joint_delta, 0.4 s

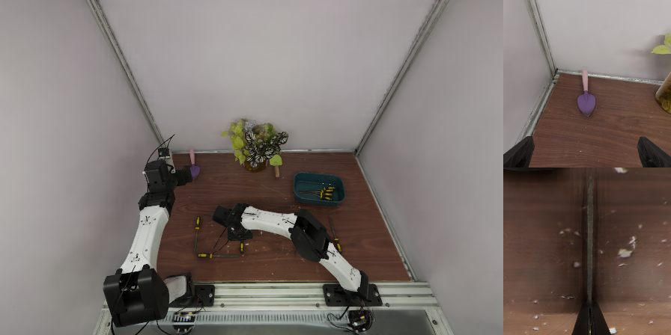R joints 63 136 112 -63 8 63, 226 107 15, 15 -2 -99, 1 -100 2, 3. L joints 8 71 59 -13 0 0, 400 365 275, 89 13 -44, 14 -99 1, 93. Camera -126 50 897, 65 1 -76, 0 -100 -2

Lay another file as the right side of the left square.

R500497505498499499497
